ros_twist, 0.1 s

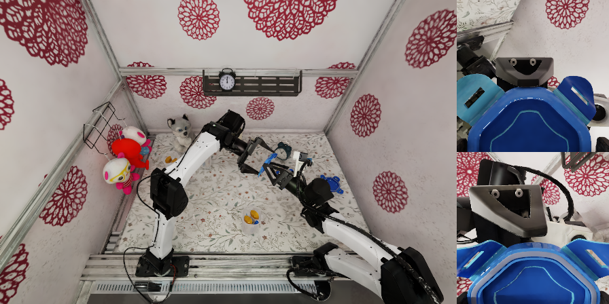R 278 -100 308, 65 75 17, 61 -37 -70, 85. L 291 -82 316, -35 -87 -35, 51 -49 71, 93. Camera -130 53 879, 64 0 -77, 0 -100 0

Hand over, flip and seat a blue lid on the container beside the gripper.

right_twist: {linear: {x: 0.000, y: 0.000, z: 0.000}, angular: {x: 0.00, y: 0.00, z: 0.00}}
right_gripper: {position: 0.075}
left_twist: {linear: {x: 0.000, y: -0.001, z: 0.004}, angular: {x: 0.00, y: 0.00, z: 0.00}}
left_gripper: {position: 0.093}
